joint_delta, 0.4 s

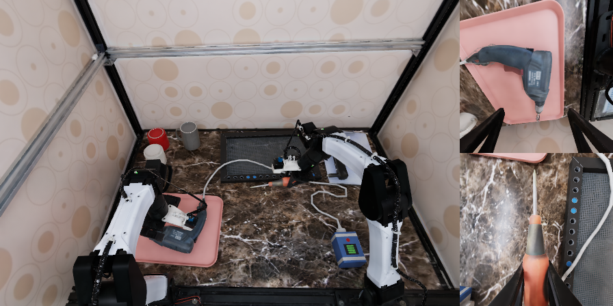R joints 18 122 103 -67 -27 -79, 379 -102 100, -10 45 -89, 99 14 -4, 31. L joints 2 73 59 -77 0 107, 193 314 137, 0 0 -100, -97 25 0, 93. Camera -143 84 877, 65 3 -76, 2 -100 -3

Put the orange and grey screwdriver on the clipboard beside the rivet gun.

R413439403613519641469 L500500500500500500501
